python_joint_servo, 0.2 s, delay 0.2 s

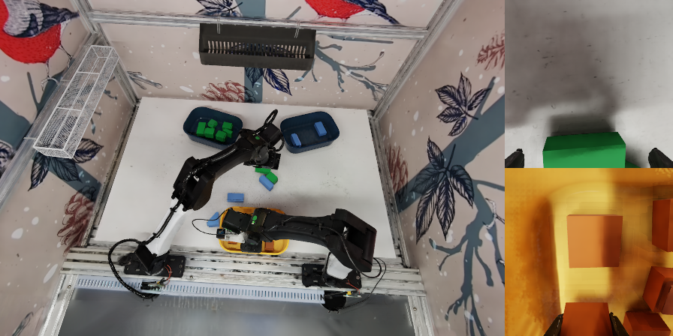R joints 73 95 58 -46 1 -18, 98 -15 40, 6 10 -99, 100 0 6, 30. L joints -42 139 123 -56 -2 -33, 413 -56 43, 25 -16 -95, -16 -98 12, 87. Camera -121 -16 978, 48 1 -88, 6 -100 2
right.servo_j([1.275, 1.651, 1.014, -0.805, 0.023, -0.312])
right.gripper.move(0.030)
left.servo_j([-0.732, 2.434, 2.150, -0.970, -0.040, -0.576])
left.gripper.move(0.087)

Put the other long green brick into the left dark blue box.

right.servo_j([1.272, 1.671, 1.006, -0.740, 0.021, -0.315])
right.gripper.move(0.000)
left.servo_j([-0.732, 2.463, 2.135, -0.952, -0.041, -0.576])
left.gripper.move(0.080)
